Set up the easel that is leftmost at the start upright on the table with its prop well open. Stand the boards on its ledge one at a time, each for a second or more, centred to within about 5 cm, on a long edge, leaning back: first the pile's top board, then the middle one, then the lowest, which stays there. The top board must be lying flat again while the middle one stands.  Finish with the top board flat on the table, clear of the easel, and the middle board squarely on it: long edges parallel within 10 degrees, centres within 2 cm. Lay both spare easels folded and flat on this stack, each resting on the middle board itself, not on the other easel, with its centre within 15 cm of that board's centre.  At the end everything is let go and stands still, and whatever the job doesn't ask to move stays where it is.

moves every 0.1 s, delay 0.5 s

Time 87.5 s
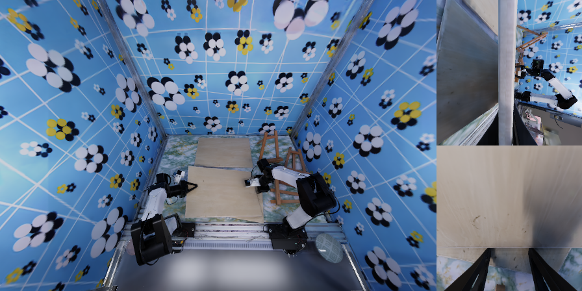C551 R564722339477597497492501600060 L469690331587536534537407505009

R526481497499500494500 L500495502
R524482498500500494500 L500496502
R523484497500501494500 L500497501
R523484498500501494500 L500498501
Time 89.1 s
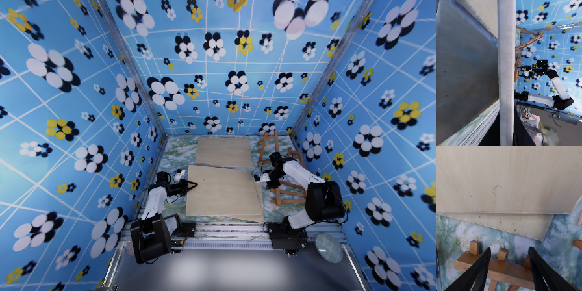C551 R575709340475597496492502600060 L470688333588534533535406504008

hold
hold
hold
hold
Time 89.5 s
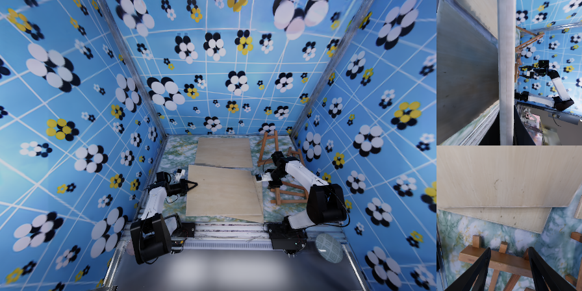C551 R578706340478597498493501600060 L470688333588534534535406503008

hold
hold
hold
hold
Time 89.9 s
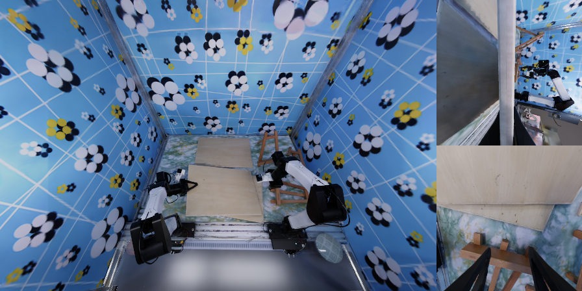C551 R579706340480598497493502600060 L470688333588534534535406503008

hold
R509495488 L503489500502501496493
R519489475 L506479500503502492493
R528484461 L508461512509505493493
R531481450 L510445524514508495493
R524486452497498500500 L516438535518511496493
R518491458496497500500 L519440541520512496493
R509498470495496501500 L523448543521513495493
R504502479495497501500 L526451545522513496493
R500504485496498501500 L528450548526511496493
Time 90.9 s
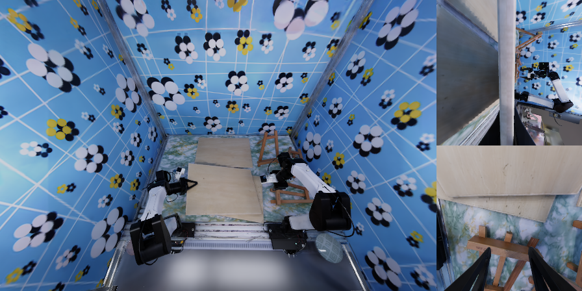C551 R586702335480598501495498600060 L470684335588534533536407499008

R499504488497499500500 L530447549529510497493
R499504489497500500500 L532445551532507497493
R499503490 L533443553533505497493
R500502492 L533442553535501497493
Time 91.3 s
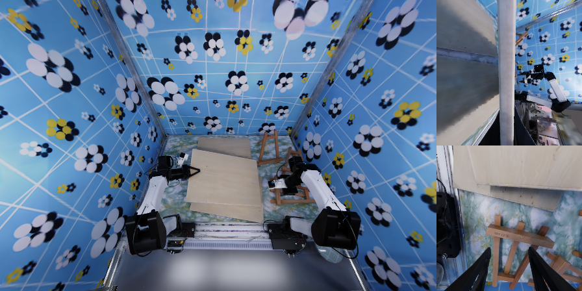C551 R591698327480598501495498600060 L476669347591530528537409479008

R500501495 L532440554536497496493
R500501497 L531439554537493494493
L530437554537490492493
L534439554538487490493
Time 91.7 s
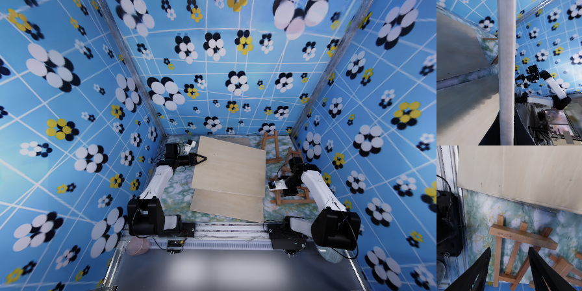C551 R591698325480598499493500600060 L486658361595523523531415458008

L537439553538485487493
L545444550538483484493
L550447547538482481493
L553453541537480478493
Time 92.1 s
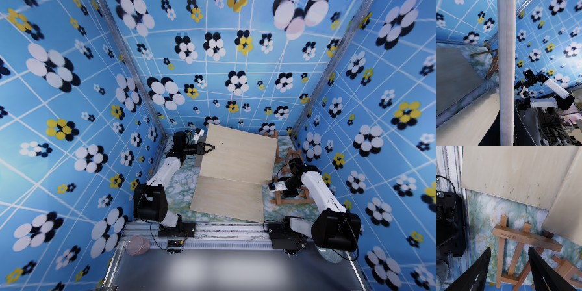C551 R591699323480598497493501600060 L498648372597514520523424439008

L553456535535479475493
L549459527533478473493
L546460521532477472493
L536457515530477471493
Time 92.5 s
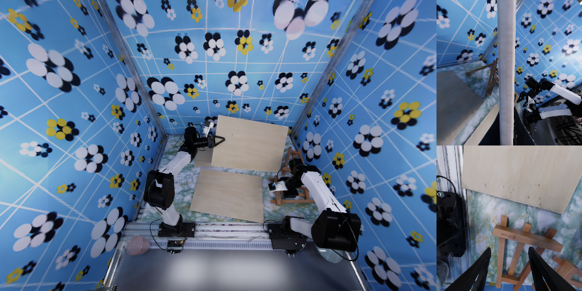C551 R591699323480598497493501600060 L514645383598504520518435426008

L527454512529476471493
L512445510528477472493
L501438511527477472493
L488428512526478473493
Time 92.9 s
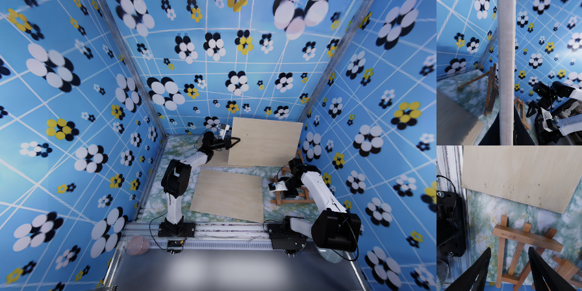C551 R591699323480598497493501600060 L537654388598495520514444419008

L481422514525479474493
L477419515524479475493
L476421514523480476493
L477424513522481476493
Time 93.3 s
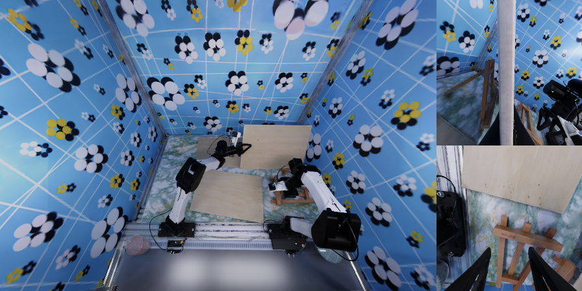C551 R591699323480598497493501600060 L554666386597489522513446417008

L477425511522482477493
L478428510521483478493
L478434508519484479493
L479442506517486481493
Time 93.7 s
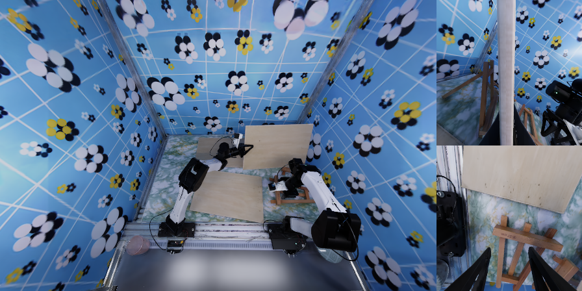C551 R591699323480598497493501600060 L556666386596486525514449415008

L481451504514488483493
L483457502512490486493
L485462501511492488493
L488467499509494490493
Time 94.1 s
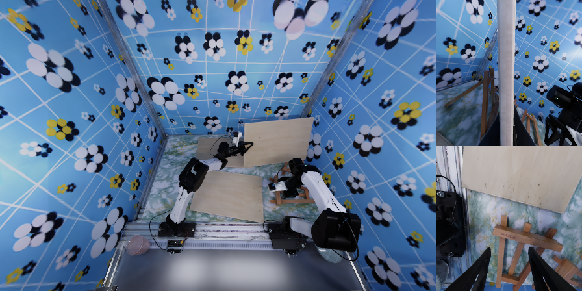C551 R591699323480598497493501600060 L556662388594481528516452414008

L490471497508496491493
L492476496507498493493
L495481495506499495493
L497488496504500497493
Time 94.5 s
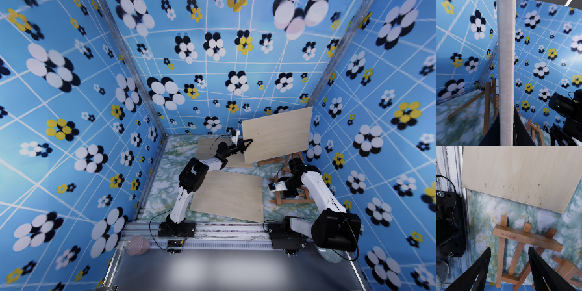C551 R591699323480598497493501600060 L554655390590472533519457412008

L499496498
L501502500
L502507502
L503508502498501502493
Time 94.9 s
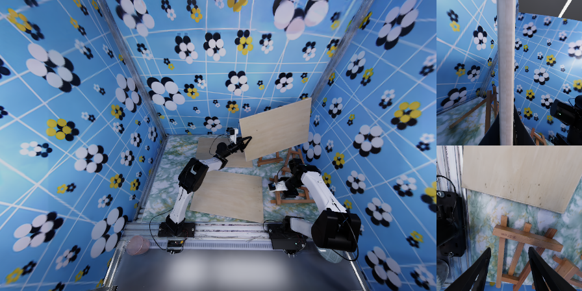C551 R591699323480598497493501600060 L552650391586464536521460411008

L502508502498501502493
L503508502498501502493
L502508502498501502493
L502508502498501502493
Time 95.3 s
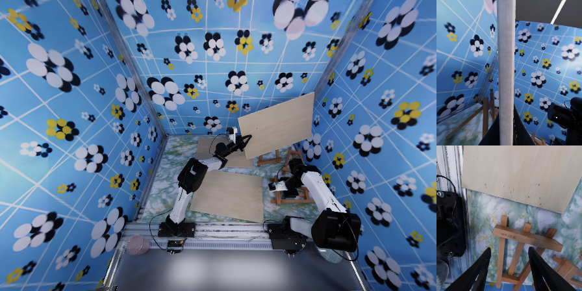C551 R591699323480598497493501600060 L551645389585460534519464409008

L503521507495502504493
L504534512493503507493
L505545516490504509493
L506557520488504510493
L507566522486504511493
L508570520485505511493
L508562516486505510493
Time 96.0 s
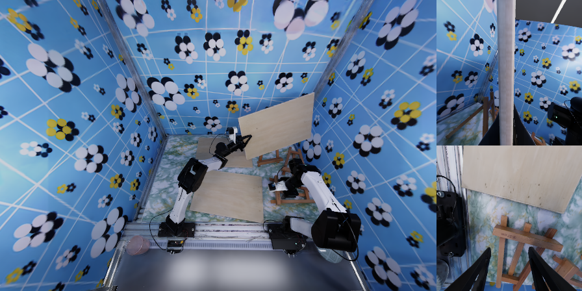C551 R591699323480598497493501600060 L551646390586461534519463409008

L506550513489504507493
L504538512493503504493
L502531508496502502493
L502530505497502501493
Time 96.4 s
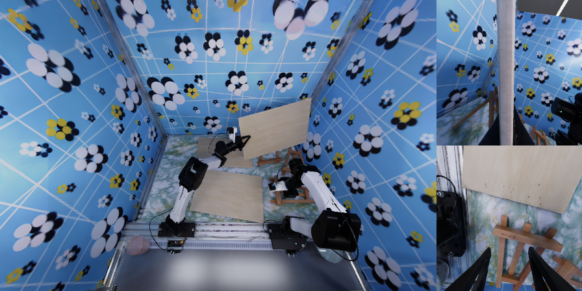C551 R591699323480598497493501600060 L551653394588467534520461410008

L501529502497502501493
L502529499497502501493
L502527497497502501493
L502526496
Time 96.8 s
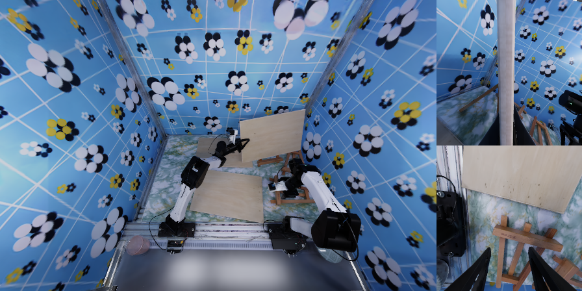C551 R591699323480598497493501600060 L552664398591476534521455413008

L502527495
L502530494
L502531495497502501493
L502531496497502501493
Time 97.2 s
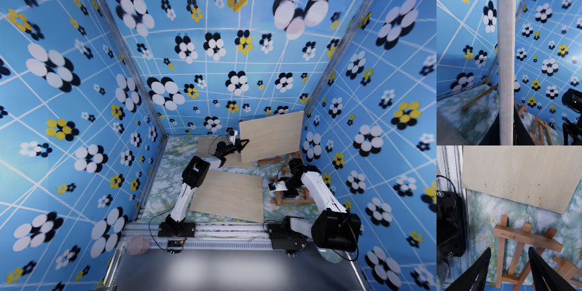C551 R591699323480598497493501600060 L552667399591477534521454414008

L502531496496502501493
L502530496496502501493
L502529496496502501493
L502528496496502501493
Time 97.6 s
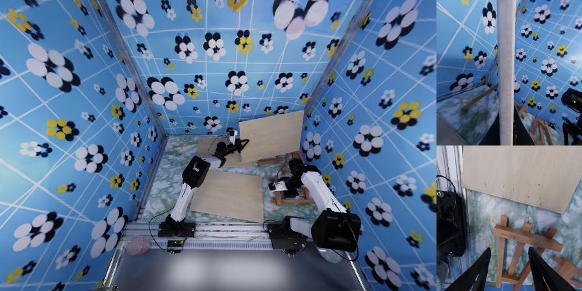C551 R591699323480598497493501600060 L552667399591476534521455413008

L501527497496501502493
L501521497496501502493
L501512499497501502493
L500503501
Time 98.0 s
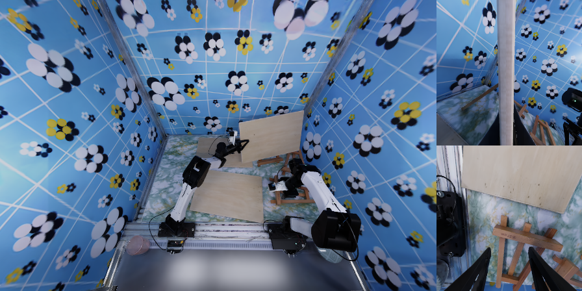C551 R591699323480598497493501600060 L551668399591475534520455413008

L500503501
L500503501
L501503501
L501503501
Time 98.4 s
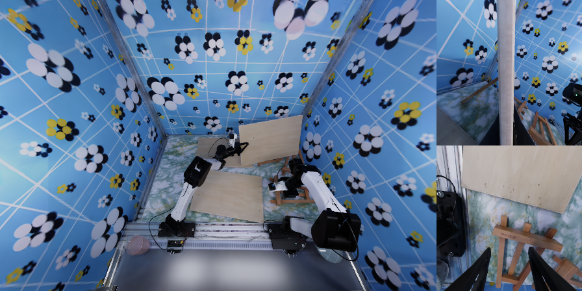C551 R591699323480598497493501600060 L551674398591477533520453414008

L501503501
L500503501
L500503501
L501502500
L501503500
L501502500
L500502501
L501502500
L501502500
L501502500
L500502501
L499512505496498503540
L497523509493497505540
L498524509493497505537
L500525507492499506510
L500524504493499505505
L500523503494500504500
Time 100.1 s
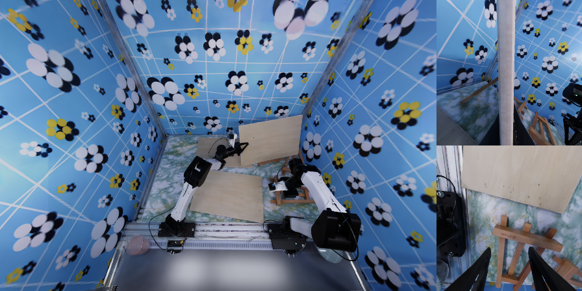C551 R591699323480598497493501600060 L551674398591477533520453414013

L499521501495500502500
L499520499496500501500
L499521497496500501500
L499524496496500501500
